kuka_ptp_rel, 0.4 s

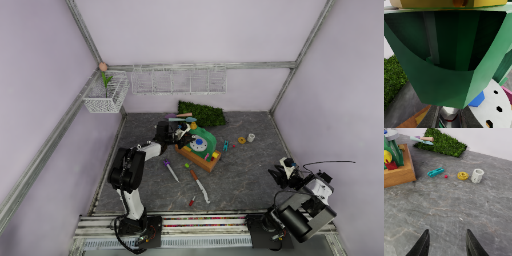R joints -56 67 33 -50 -66 -85, 220 -363 130, 79 45 -42, 50 -87 0, 42. L joints -20 106 60 20 55 24, 407 49 161, 27 -93 -26, -96 -28 -1, 23. Camera -113 59 888, 63 -1 -78, -2 -100 0

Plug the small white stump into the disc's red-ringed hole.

R: GRIP(42.7)
L: PTP_REL {A1 -0.08, A2 0.00, A3 0.11, A4 0.02, A5 -0.07, A6 -0.06}
L: GRIP(22.8)
